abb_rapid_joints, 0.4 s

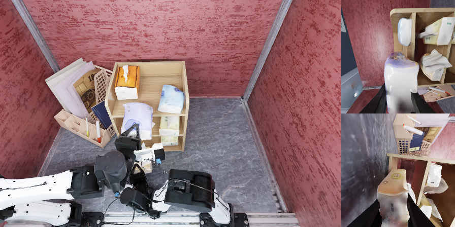R joints 82 116 45 41 62 -67, 208 72 80, 94 27 -22, 19 14 97, 41. L joints -79 68 61 1 -68 85, 213 33 388, 98 -18 -6, -5 3 -100, 36. Camera -139 -87 905, 64 1 -77, 1 -100 0
T_ROB_R: MoveAbsJ [81.7,116.1,44.9,41.0,62.5,-67.0], vmax, fine, tool0;
T_ROB_R: g_MoveTo 41.5;
T_ROB_L: MoveAbsJ [-78.7,67.7,60.7,0.5,-68.0,84.8], vmax, fine, tool0;
T_ROB_L: g_MoveTo 35.5;

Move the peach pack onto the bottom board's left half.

T_ROB_R: MoveAbsJ [82.3,116.8,46.5,43.7,64.6,-66.5], vmax, fine, tool0;
T_ROB_R: g_MoveTo 36.0;
T_ROB_L: g_MoveTo 29.1;
